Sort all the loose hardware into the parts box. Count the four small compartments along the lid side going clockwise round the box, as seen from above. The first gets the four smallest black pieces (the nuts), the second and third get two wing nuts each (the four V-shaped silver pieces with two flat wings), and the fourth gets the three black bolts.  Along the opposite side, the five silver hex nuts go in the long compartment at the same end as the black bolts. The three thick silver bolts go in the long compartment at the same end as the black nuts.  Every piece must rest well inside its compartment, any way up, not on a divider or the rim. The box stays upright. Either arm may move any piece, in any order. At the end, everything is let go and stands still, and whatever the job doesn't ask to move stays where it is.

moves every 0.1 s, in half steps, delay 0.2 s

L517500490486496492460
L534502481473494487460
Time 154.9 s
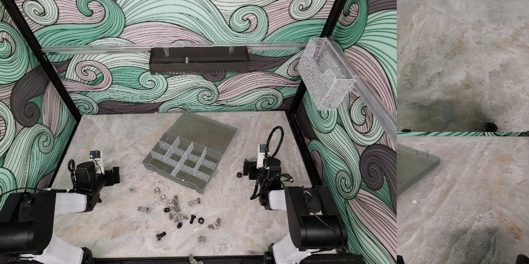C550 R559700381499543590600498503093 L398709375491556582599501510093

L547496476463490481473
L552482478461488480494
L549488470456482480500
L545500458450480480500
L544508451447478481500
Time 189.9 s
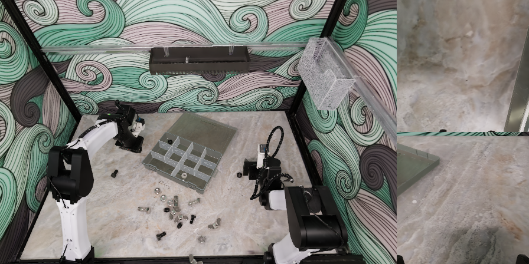C550 R559700381499543590600498503093 L425705396506597522595502467035

L454494453491500505500
L458494455491500505500
L460496454491502505500
L457498446491500507500
L466494456493500506500
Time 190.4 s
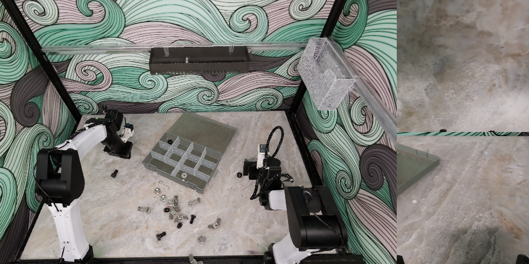C550 R559700381499543590600498503093 L414708389503598517596502471035

L471492460493500506500
L476490464494502504500
L476492462493502506500
L476492462493500506500
L478492463493500506500
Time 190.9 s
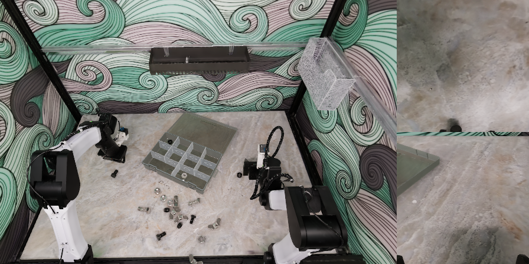C550 R559700381499543590600498503093 L409709385502599514596502472035

L480492464494500504500
L478492463494500504500
L480492464494500504500
L485490468494502504500
L492488471494502504500
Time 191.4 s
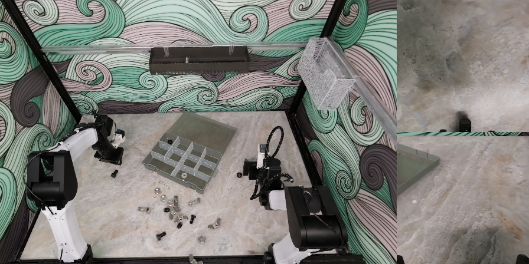C550 R559700381499543590600498503093 L406710383501599512596502474035

L494488472496502505500
L496488472496502505500
L496488472494502504500
L496488472495502502500
L497490475
L497496481
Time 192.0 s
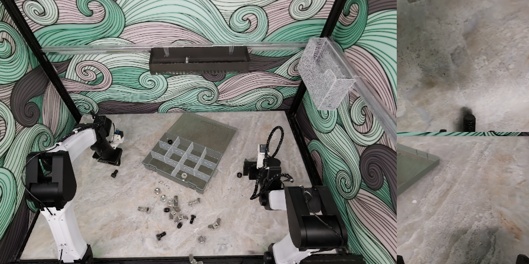C550 R559700381499543590600498503093 L404709382501599512596503474035

L498500488
L499504493
L500504496
hold
hold
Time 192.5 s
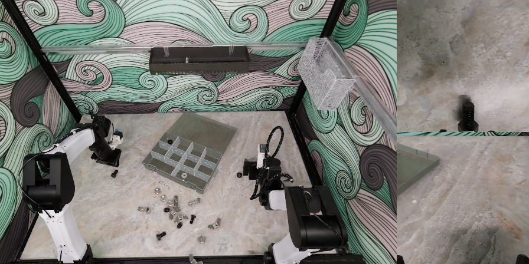C550 R559700381499543590600498503093 L404708379500599510596503473035

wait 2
L498522495495500502500
L498540488488500502500
L498556484484500502500
L498568484480500501500
L500566485480500501500
L499558487483500500500
L499538491489500500500
L500528496494500500500
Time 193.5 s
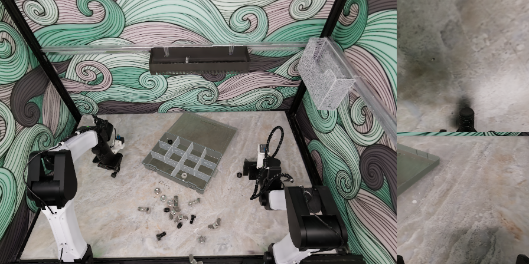C550 R559700381499543590600498503093 L404714377499600503596501472036

L501524498
L501524498
L500524500
L501524498
L501522498496500500464
L500514500497500501464
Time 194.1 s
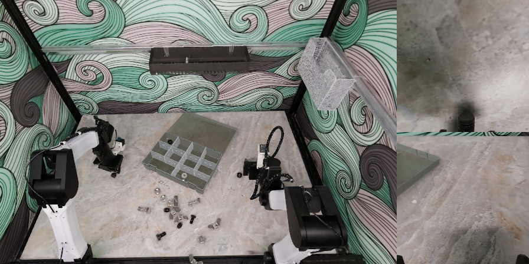C550 R559700381499543590600498503093 L404716376499600501596501472036

L500506500500500500485
L500506500498500499488
L501470498498500499488
L501434498498500499488
L500394500
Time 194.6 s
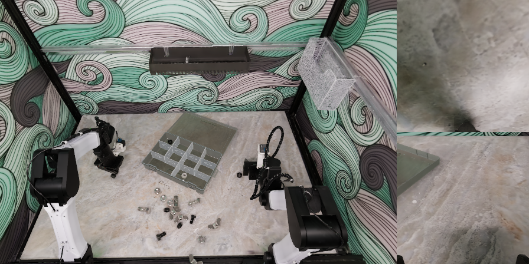C550 R559700381499543590600498503093 L404718376499600500596501472013

L500362504
L500386500
L501418487
L501448481
L500458485
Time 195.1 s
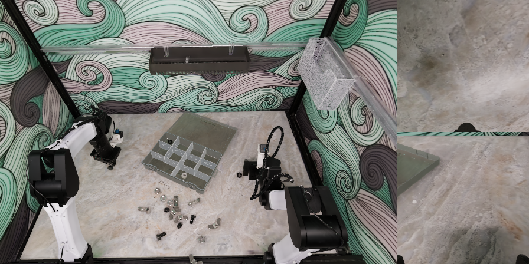C550 R559700381499543590600498503093 L404706379499600499596500472013

L500458496
L500458500508500501490
L501462503508500501490
L500470504508500501490
L500484504
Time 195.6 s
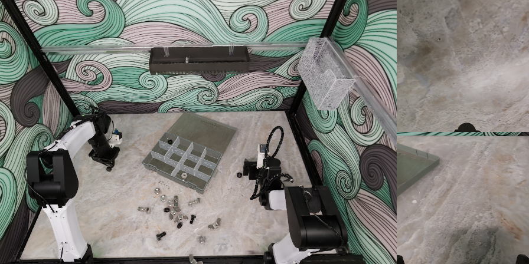C550 R559700381499543590600498503093 L404703376499600497596500472013

hold
L502504501
L501504503
L501504503
L501504503
L501504503
L500506500
L499506502
L500506500
L500506500
L528504505502502496490
L557500508505506493490
L582498511508508490490
L596496513512508487490
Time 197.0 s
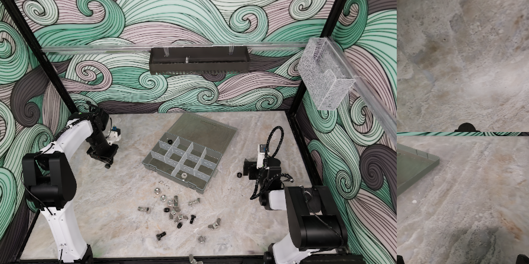C550 R559700381499543590600498503093 L404699376499600500596501472013

L598494514512506486490
L594492512512504486490
L594490512514504486490
L596488513515504484490
L598488514515506484490
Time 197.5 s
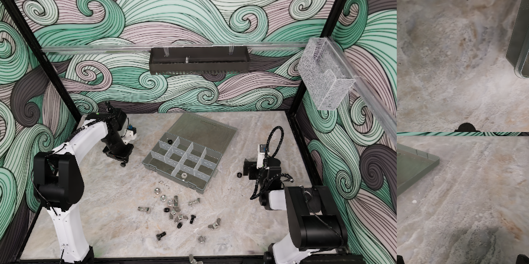C550 R559700381499543590600498503093 L421699378503600504594499465013

L595486515516504483490
L596484517516504483490
L598484520518504483490
L599482521518506483490
L601484523518506483490
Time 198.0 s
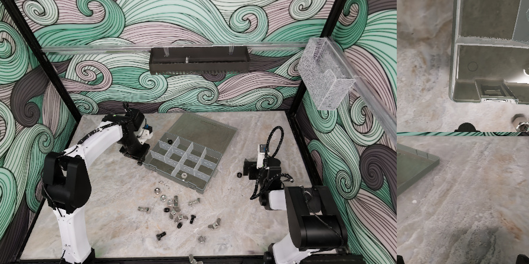C550 R559700381499543590600498503093 L438698380509599511592496460013

L602486526518506483490
L602492526517506485490
L602498524515506484490
L602500524515506484490
L602498526515504484490
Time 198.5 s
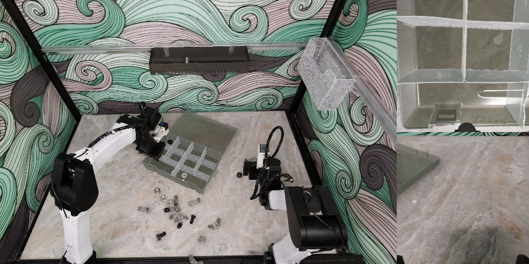C550 R559700381499543590600498503093 L456695382516597520589494455013

L603494529517504485490
L603494529517506485490
L602494526517506485490
L602494526517506485490
L602494526519506486490
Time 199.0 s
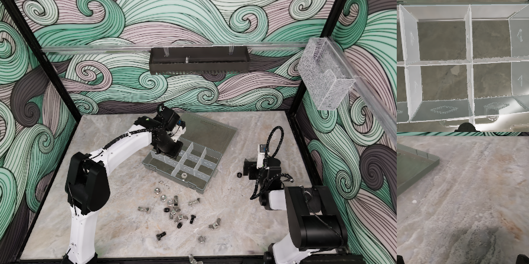C550 R559700381499543590600498503093 L474695384523594525586492450013

L601492528519506486490
L601492528520506487490
L603490529520504487490
L603490529520504487490
L601492528520504489490
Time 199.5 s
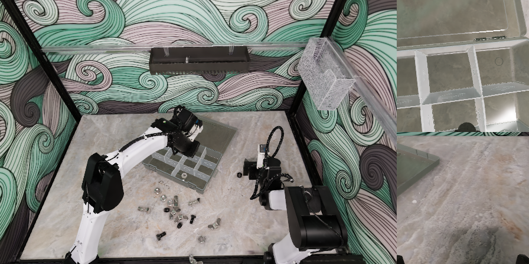C550 R559700381499543590600498503093 L491694386530590531583492444013

L595494526518504488490
L582502522517504490490
L570510518515504491490
L554526515511502494490
L544538518509502493490
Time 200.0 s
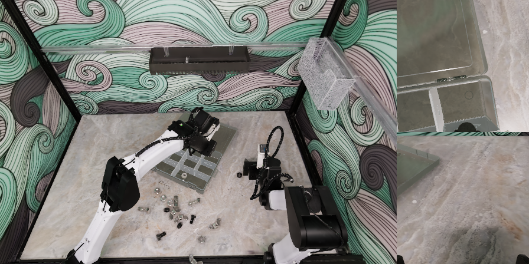C550 R559700381499543590600498503093 L508694389535586537580493440013

L533546515506500496490
L524548514503500497490
L520550510500500500490
L518548509
L517542507500500500490
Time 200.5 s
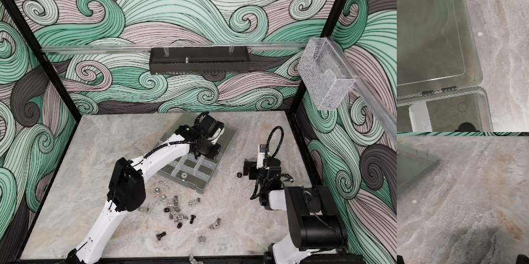C550 R559700381499543590600498503093 L512701390534586537580494440013

L519528508
L518522509
L518522509503500497490
L519526508
L517532507
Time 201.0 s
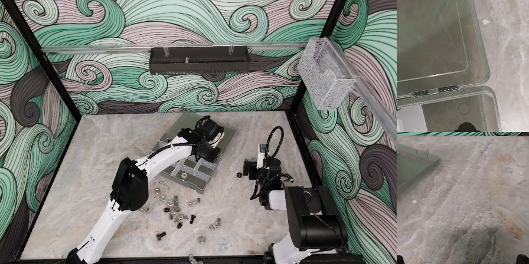C550 R559700381499543590600498503093 L511706389532588535580495440013

L519524508
L519516508
L517518507
L516518504
L516518504
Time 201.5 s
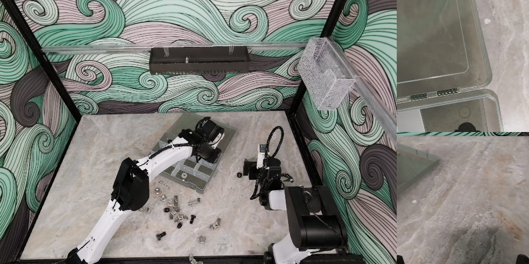C550 R559700381499543590600498503093 L512708390532588535580495440013

L516518504
L514518503501500498514
L508514501500500500507
L504506502
L503492503
L501490503
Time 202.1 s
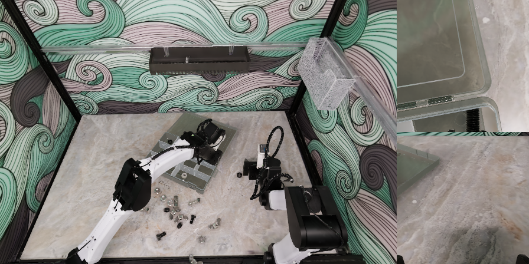C550 R559700381499543590600498503093 L513711390532588535580495440021

L501492503
L501492503
L500494500
hold
hold
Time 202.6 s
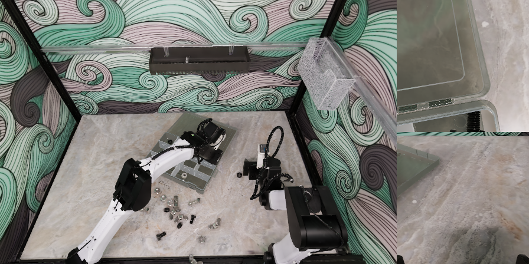C550 R559700381499543590600498503093 L514711391533587536580495440020

hold
L500460500503502497500
L502418501509504495500
L493402484507512503506
L484394465504520510506
L467416437501526520500
L457438416497530523500
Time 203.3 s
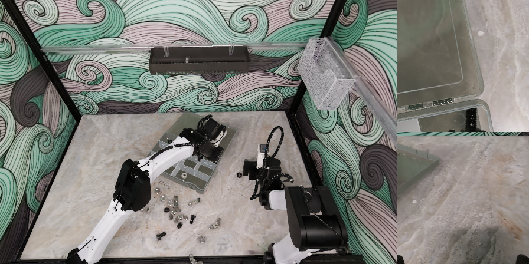C550 R559700381499543590600498503093 L514705391534587537579496439024

L450456404497530524500
L450464406497530523500
L453472414498530521500
L450478415496530520500
L450480415496530520500
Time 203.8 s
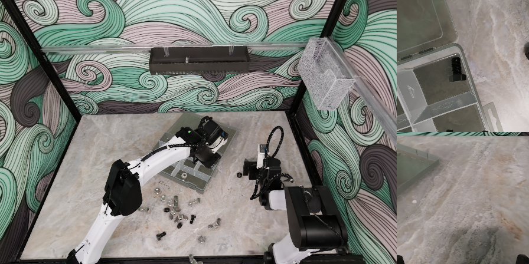C550 R559700381499543590600498503093 L508698376527592529568503426025

L449480413497532518500
L450480411495532517500
L450480411495532517500
L449484413493532517500
L445492411492532519500
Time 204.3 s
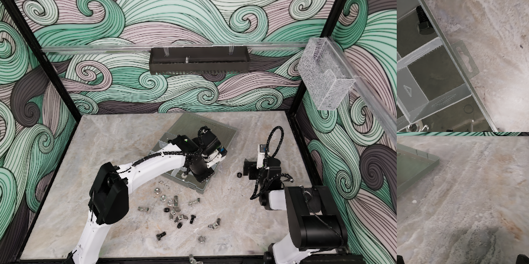C550 R559700381499543590600498503093 L501698361520596520552507415025

L457492435494524515500
L462504446493522512500
L465514453494520510500
L463522453491520511500
L476518464493518508500
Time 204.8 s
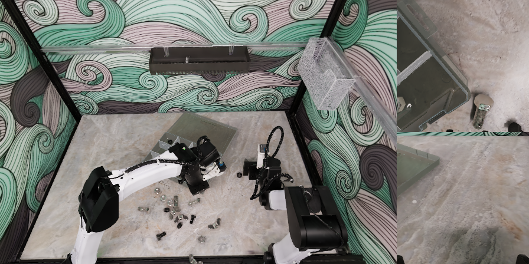C550 R559700381499543590600498503093 L495699349513598514538508408025

L487512480497516503500
L488512487497514503500
L488514487497512503500
L488516487494512504500
L488522487493510506500
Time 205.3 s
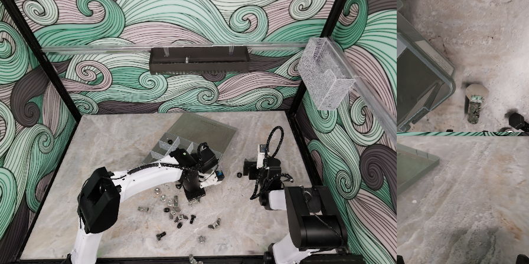C550 R559700381499543590600498503093 L493704346509599511530508405025

L486528486491510505500
L486532486491510507500
L487532484491508507500
L485528483491506507500
L485522483491504505500
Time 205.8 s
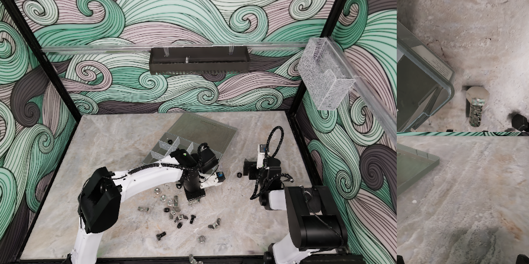C550 R559700381499543590600498503093 L493705347510599511525508404025

L484518485491504505500
L484518485491502505500
L485518483491502505500
L486516486492502503500
L489512489494502504500
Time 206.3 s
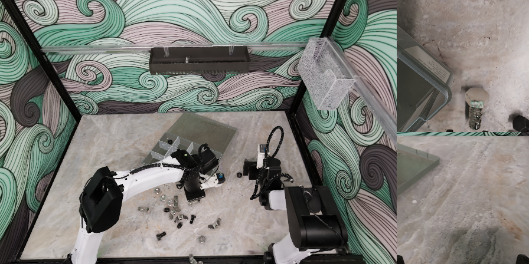C550 R559700381499543590600498503093 L493706346509599510524508403025

L493506495
hold
hold
hold
L492518499496500505500
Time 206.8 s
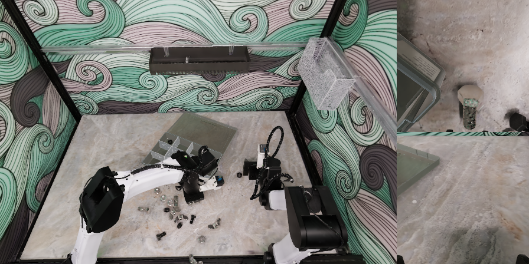C550 R559700381499543590600498503093 L492708345508599507522505403025

L487536499494500509500
L486550497491500511500
L485556494490500513500
L486546497491500511500
L490532498494500509500
L493514501
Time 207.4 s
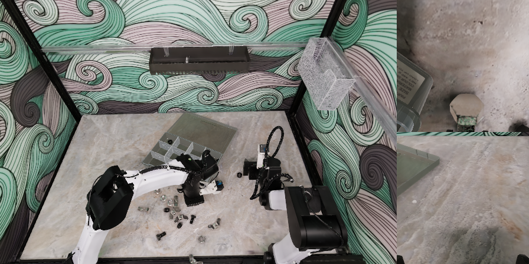C550 R559700381499543590600498503093 L490716343502600502521502402025

L495502502
L497496503
L497496503
L497496503
L497496503
L497496503500498500475
L497498503500498500475
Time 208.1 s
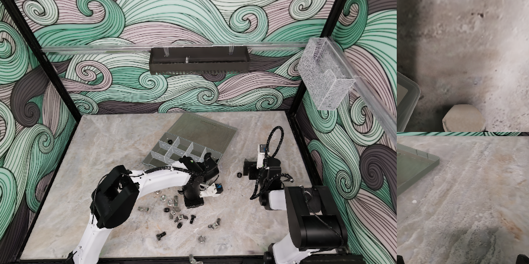C550 R559700381499543590600498503093 L490719343499600501521501402025

L498498504500498500486
L499498502500498500486
L499462502500498500486
L499426502
L503386503
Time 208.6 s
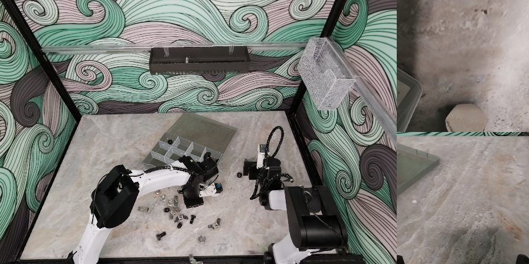C550 R559700381499543590600498503093 L489719343499600500521500402015

L505360504
L500390500
L492428493
L487460490
L491468494
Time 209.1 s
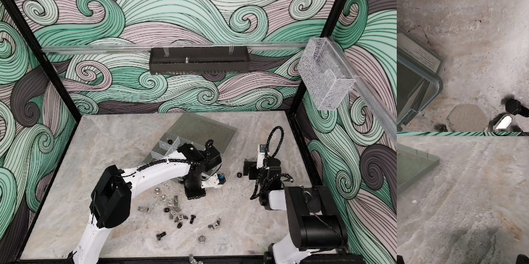C550 R559700381499543590600498503093 L491704345498600500521500402015

L500468500505500493490
L504468502505500493490
L504470502505500493490
L504476502504500495490
L504486502
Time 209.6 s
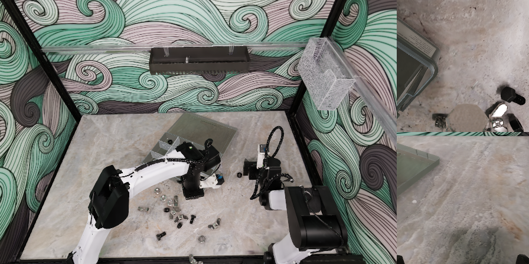C550 R559700381499543590600498503093 L489702343497600499521499402015

L504494502
L506498502
L504498502
L504500502
hold
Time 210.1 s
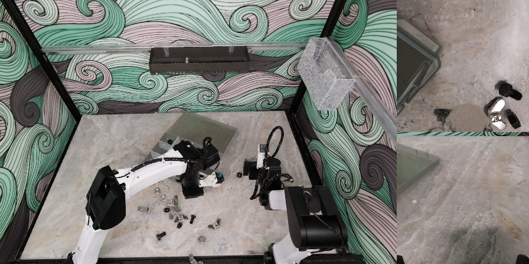C550 R559700381499543590600498503093 L489700343498600500521500402015

hold
L486500524503512499490
L470496546505524498490
L456492566508534497490
L450490577510540496490
L451488577512546496490
